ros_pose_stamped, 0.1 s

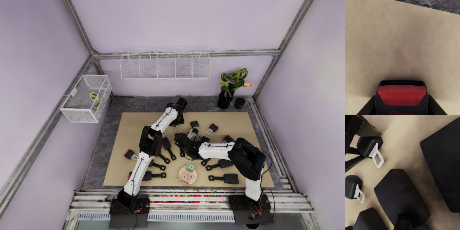R 346 25 41, 68 22 -70, -40 -69 -61, 0. L 502 56 22, 30 5 -95, 16 -99 0, 51. Camera -111 69 912, 61 0 -79, -3 -100 -2
right_pose: {position: {x: 0.3460, y: 0.0253, z: 0.0414}, orientation: {x: -0.866, y: 0.313, z: -0.307, w: 0.239}}
right_gripper: {position: 0.0000}
left_pose: {position: {x: 0.5020, y: 0.0564, z: 0.0215}, orientation: {x: -0.985, y: -0.078, z: -0.152, w: 0.014}}
left_gripper: {position: 0.0505}

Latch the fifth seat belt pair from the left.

right_pose: {position: {x: 0.3320, y: 0.0105, z: 0.0195}, orientation: {x: -0.877, y: 0.311, z: -0.295, w: 0.219}}
left_pose: {position: {x: 0.4869, y: 0.0556, z: 0.0293}, orientation: {x: -0.987, y: -0.073, z: -0.146, w: 0.017}}
left_gripper: {position: 0.0344}
